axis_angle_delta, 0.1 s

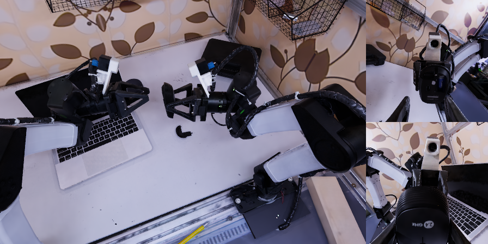R 255 -108 235, 31 94 10, 87 -24 -42, 58. L 292 -47 246, -22 -97 8, -86 23 46, 42. Camera -117 3 715, 52 -20 -83, -36 -93 0

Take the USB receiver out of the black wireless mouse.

right position: -0.2 0.1 0.0; rotation: -0.01 0.12 0.99 0.5; gripper: 1.7
left position: 0.0 -0.2 1.7; rotation: -0.56 -0.74 0.37 2.8; gripper: 4.2
